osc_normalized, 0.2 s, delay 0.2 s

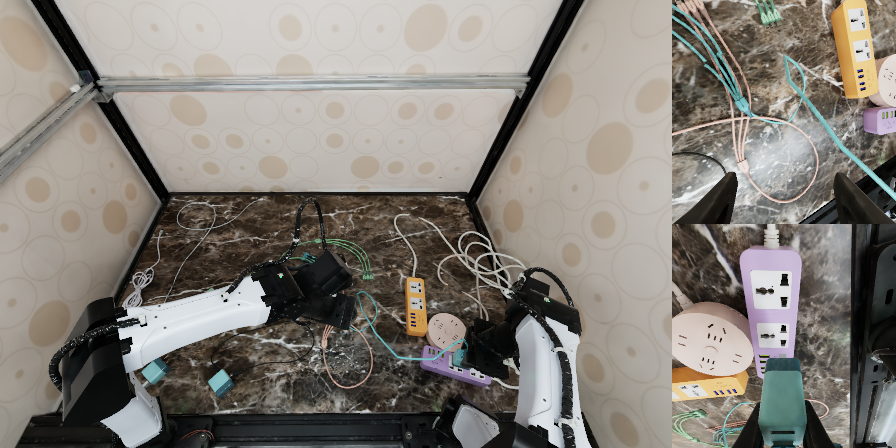R 132 -346 117, 5 20 -98, -96 28 1, 26. L 227 -71 140, 23 -41 -88, -38 -87 31, 69. Camera -60 -58 798, 64 -1 -77, -1 -100 0

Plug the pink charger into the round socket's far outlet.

[0.005, 0.002, -0.002, 0.000, 0.000, 0.000, 1.00, 0.161, 0.273, -0.080, 0.147, -0.040, -0.119, -0.47]
